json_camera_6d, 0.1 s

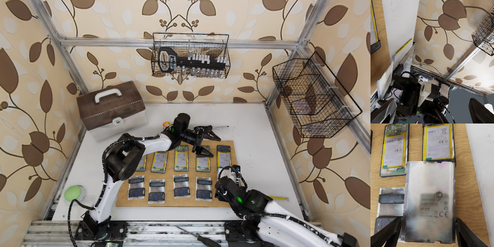R 178 282 823, -7 3 100, 98 20 6, 71. L 130 107 839, 92 36 -15, 24 -81 -53, 90. Camera 894, 1 -61 -79
{"right": {"position": [0.178, 0.282, 0.823], "rotation": [0.198, -0.979, 0.046, 0.978, 0.201, 0.064], "gripper": 0.071}, "left": {"position": [0.130, 0.107, 0.839], "rotation": [0.311, -0.453, 0.836, 0.238, -0.814, -0.530], "gripper": 0.090}}

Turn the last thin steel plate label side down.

{"right": {"position": [0.167, 0.227, 0.805], "rotation": [0.612, -0.791, -0.007, 0.772, 0.595, 0.224], "gripper": 0.066}, "left": {"position": [0.139, 0.107, 0.837], "rotation": [0.292, -0.461, 0.838, 0.228, -0.817, -0.529], "gripper": 0.090}}
